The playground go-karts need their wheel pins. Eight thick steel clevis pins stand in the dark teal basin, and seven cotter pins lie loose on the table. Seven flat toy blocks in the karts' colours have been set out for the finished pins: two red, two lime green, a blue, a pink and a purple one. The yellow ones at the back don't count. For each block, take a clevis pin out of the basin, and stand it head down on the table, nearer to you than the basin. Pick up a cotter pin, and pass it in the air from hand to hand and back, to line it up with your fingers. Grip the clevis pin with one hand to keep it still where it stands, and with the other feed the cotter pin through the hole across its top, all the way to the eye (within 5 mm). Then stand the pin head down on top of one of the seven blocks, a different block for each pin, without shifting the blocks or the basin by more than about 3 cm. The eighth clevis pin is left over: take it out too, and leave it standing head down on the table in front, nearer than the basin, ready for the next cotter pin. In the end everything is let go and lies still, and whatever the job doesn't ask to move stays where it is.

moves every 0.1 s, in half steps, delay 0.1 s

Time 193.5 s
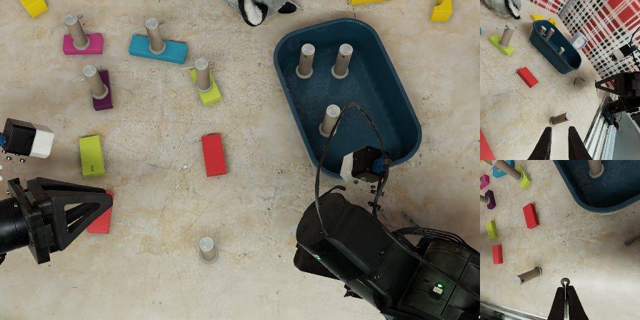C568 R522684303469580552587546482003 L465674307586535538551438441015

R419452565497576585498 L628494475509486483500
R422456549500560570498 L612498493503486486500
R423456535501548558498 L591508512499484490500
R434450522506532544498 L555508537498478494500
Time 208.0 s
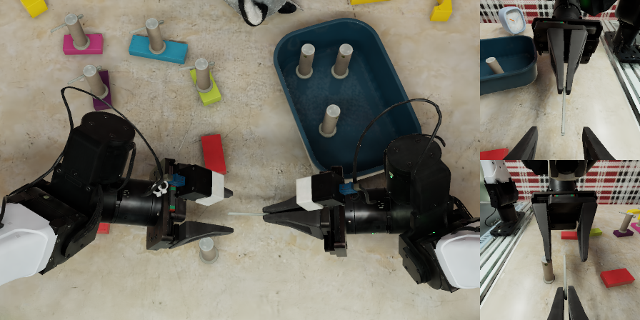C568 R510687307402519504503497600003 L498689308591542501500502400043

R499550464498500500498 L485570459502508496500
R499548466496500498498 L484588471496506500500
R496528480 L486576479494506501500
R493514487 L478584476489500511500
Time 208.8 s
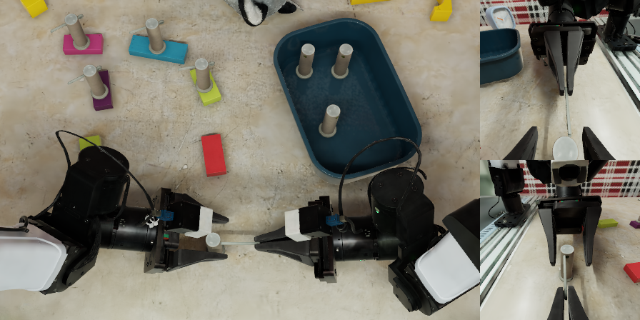C568 R507697300402520501501499600003 L496701302593537497496503400043

L487524487495498508500
L489520487495500506500
L491516487494500504500
R504500498 L493512489
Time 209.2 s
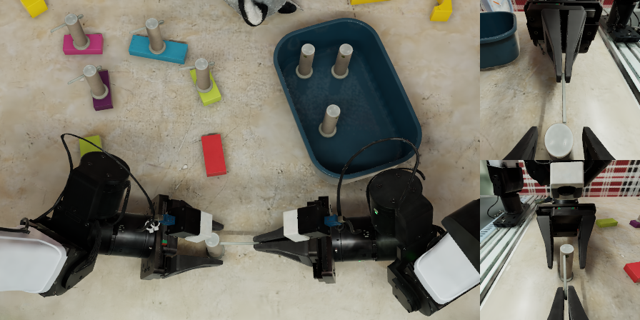C568 R507697301402521502502499600003 L495704301591541498497501400043

R504500496 L495508492
R502500496 L498504496
hold
hold
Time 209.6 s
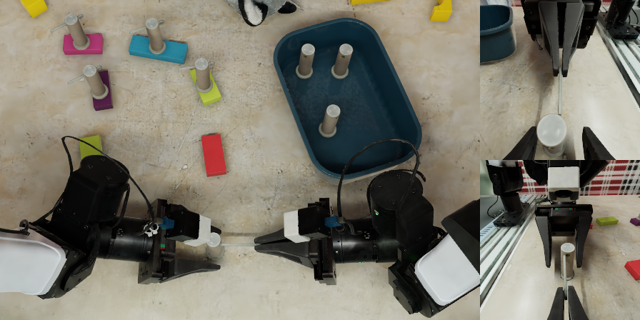C568 R508697300402521502502500600003 L494705300591542497497499400043

hold
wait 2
R510496505 L500498500500500500460
R519498510 L500498500500500500460
R519500508 L500498500500500500478
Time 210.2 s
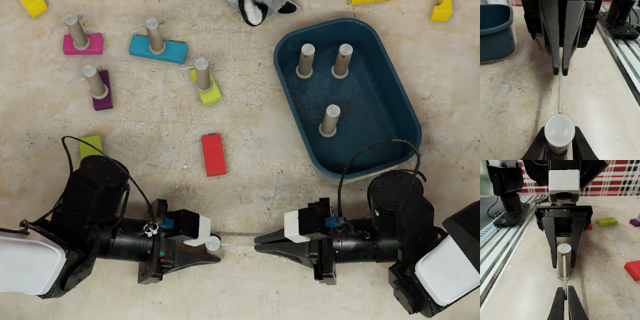C568 R508697301402521502502499600003 L494705300591542497497499400021

R514504503 L502498500500500500481
R505506494496494500498 L502498500500500500481
R501504494496494500498 L500498500500500500481
R501504494
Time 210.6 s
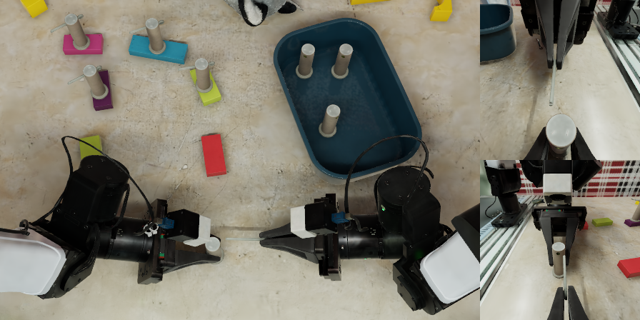C568 R509696302402521503503498600003 L494705300591542497497499400020

R500506496
R500506498
R500506500
R500506500
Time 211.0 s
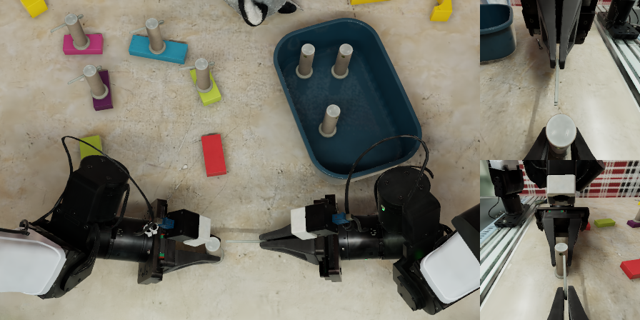C568 R509696301402520502502499600003 L494705300591542497497499400020

R500506500
R500506502
R500506502
R500504502
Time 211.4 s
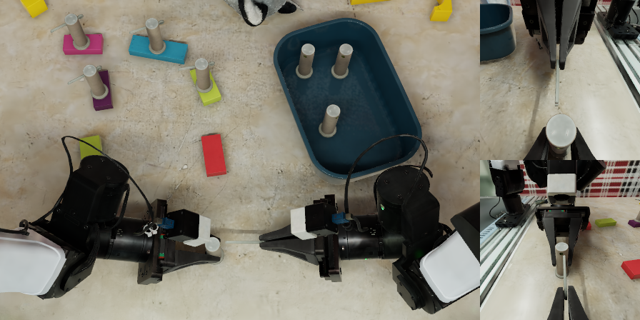C568 R509697301402520501501499600003 L494705300590542497497499400020

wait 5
R498500500
hold
R496500500
R496498500
R496498500
R496500500
R496500500
R496500500
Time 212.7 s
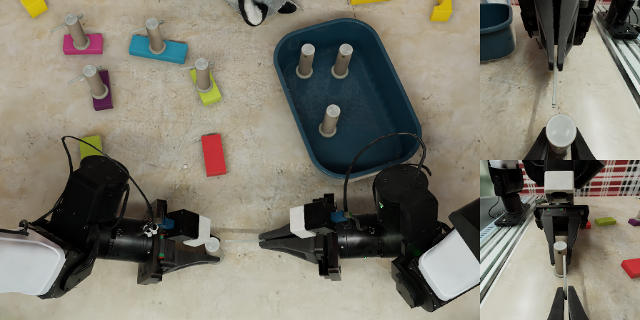C568 R509697301402521501501500600003 L494705300590543497497499400020

R496498500
R496498502
R496498502
R496498502
R498498502
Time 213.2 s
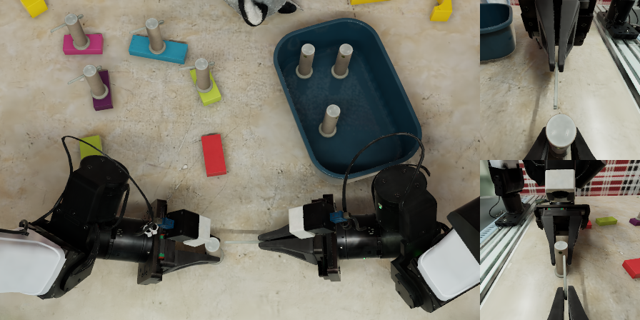C568 R509697301402521501501500600003 L494705300590543497497499400020

hold
hold
hold
hold
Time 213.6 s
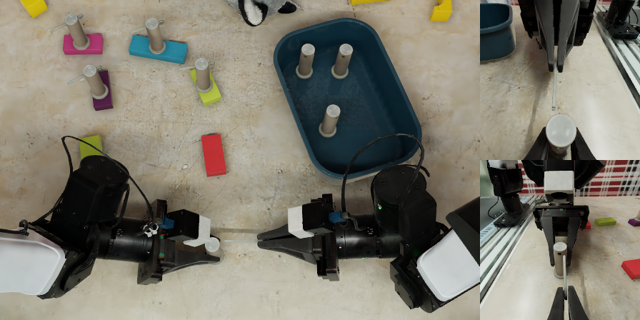C568 R508697301402520502502500600003 L494705300590543497497499400020

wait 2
R498500496
R495502492
R493502493
R495502492
R498502496
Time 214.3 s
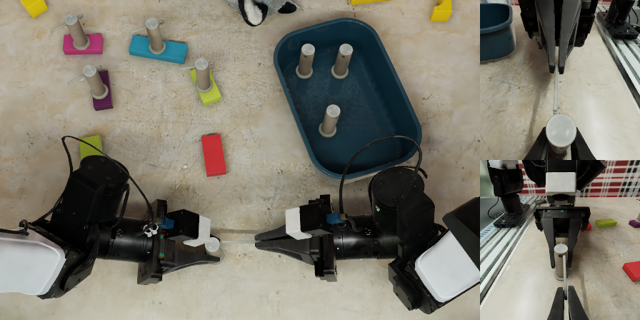C568 R508697301402520502501499600003 L494705300590543497497499400020

R500502496
R500504496
R498504496
R498504494
